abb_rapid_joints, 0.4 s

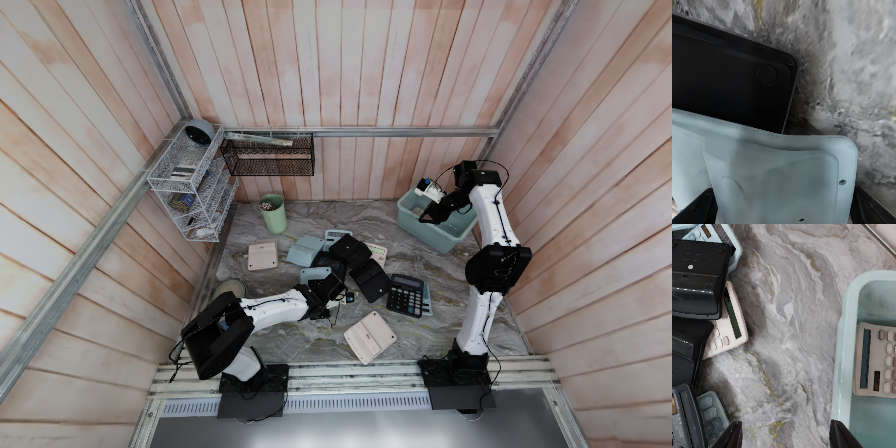R joints -5 122 131 -85 -28 -53, 455 -269 227, 26 46 -85, 78 -62 -9, 50. L joints -50 87 41 -23 -21 41, 241 109 41, 50 -3 -86, -86 -5 -50, 78. Camera -120 66 893, 63 -2 -78, -3 -100 0
T_ROB_R: MoveAbsJ [-5.1,122.2,131.5,-84.8,-27.9,-52.5], vmax, fine, tool0;
T_ROB_R: g_MoveTo 49.8;
T_ROB_L: MoveAbsJ [-50.3,86.7,41.5,-23.2,-21.2,41.3], vmax, fine, tool0;
T_ROB_L: g_MoveTo 77.6;

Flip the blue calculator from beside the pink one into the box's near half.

T_ROB_R: MoveAbsJ [3.4,120.1,127.7,-91.7,-40.8,-44.9], vmax, fine, tool0;
T_ROB_R: g_MoveTo 50.2;
T_ROB_L: MoveAbsJ [-52.3,73.2,39.0,-11.3,-18.1,69.0], vmax, fine, tool0;
T_ROB_L: g_MoveTo 55.2;
